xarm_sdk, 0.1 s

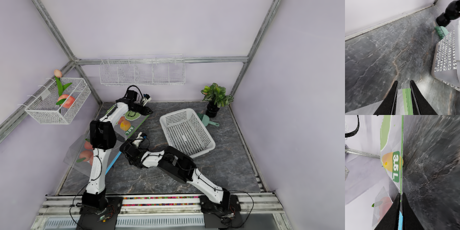R 348 230 49, 79 49 -37, -15 -43 -89, 7. L 570 102 79, 30 -64 -70, -67 -67 33, 22. Camera -52 -61 791, 64 -1 -77, -2 -100 0
right.set_servo_cartesian([347.9, 229.7, 48.9, -112.3, -15.5, -51.9])
right.set_gripper_position(64)
left.set_servo_cartesian([569.5, 101.7, 78.9, 155.0, -39.1, -28.4])
left.set_gripper_position(206)

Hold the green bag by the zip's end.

right.set_servo_cartesian([347.0, 230.4, 51.3, -112.0, -15.3, -51.6])
right.set_gripper_position(16)
left.set_servo_cartesian([570.5, 102.4, 80.9, 155.7, -39.2, -28.9])
left.set_gripper_position(158)
